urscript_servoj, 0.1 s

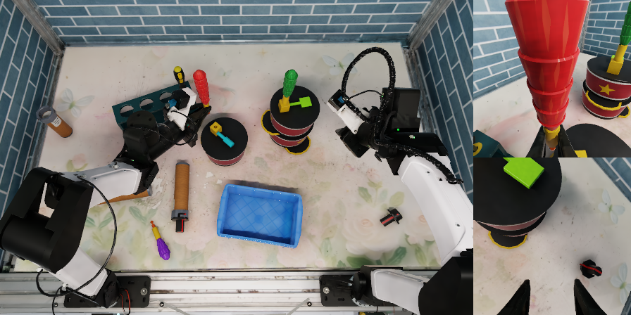R joints 0 81 58 -30 -12 -44, 371 -273 144, 59 21 -78, 64 -71 29, 43. L joints -20 104 43 51 24 4, 422 71 150, 70 -70 -16, -71 -71 0, 14. Camera 10 -12 845, 37 1 -93, 0 -100 -1
servoj([-0.0073, 1.4106, 1.0107, -0.5233, -0.2057, -0.7676]) # right
rq_move(139) # right
servoj([-0.3565, 1.8082, 0.7454, 0.8963, 0.4177, 0.0726]) # left
rq_move(218) # left

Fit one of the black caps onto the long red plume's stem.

servoj([-0.0666, 1.5841, 1.2112, -0.7361, -0.1911, -0.8882]) # right
rq_move(137) # right
rq_move(222) # left
